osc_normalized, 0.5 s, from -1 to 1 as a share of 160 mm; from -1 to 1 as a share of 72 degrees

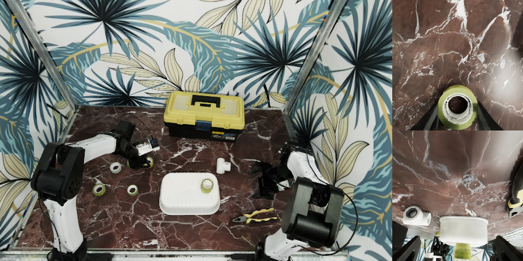R 259 -300 86, 8 50 -86, -100 4 -7, 89. L 396 138 21, 17 -44 -88, -93 -38 1, 47. Camera -115 -58 883, 62 -2 -78, 0 -100 3

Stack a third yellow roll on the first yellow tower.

[0.000, 0.000, 0.000, 0.000, 0.000, 0.000, -1.00, -0.067, 0.008, 0.132, 0.014, 0.040, 0.005, 0.20]
